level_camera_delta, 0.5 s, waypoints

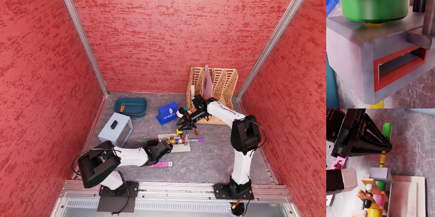R 111 713 442, -81 52 -28, -20 20 96, 32. L -50 818 389, -8 63 77, 4 77 -63, 8. Camera 872, 2 77 63, 100 -2 0

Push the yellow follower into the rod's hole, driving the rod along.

R505500509504511496499 L496500499500500500496
